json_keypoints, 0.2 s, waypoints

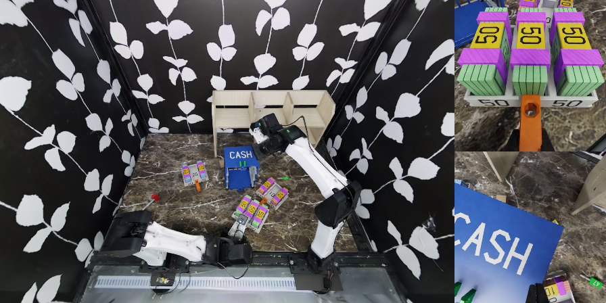R 394 -78 244, 43 25 -87, 46 -89 -3, 1. L 103 -4 90, 66 -42 -62, -53 -85 0, 16. Camera -134 55 883, 64 0 -77, 1 -100 1
{"right": {"points": [342.2, -108.4, 347.8, 388.8, -68.4, 244.2, 398.6, -87.5, 243.5]}, "left": {"points": [23.5, 46.5, 164.2, 93.6, -18.7, 89.7, 112.6, 11.7, 89.6]}}

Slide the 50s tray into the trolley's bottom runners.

{"right": {"points": [353.7, -93.9, 354.6, 405.2, -44.9, 257.4, 417.3, -62.1, 257.3]}, "left": {"points": [28.1, 41.1, 170.9, 115.1, -11.1, 106.1, 123.1, 7.2, 105.1]}}
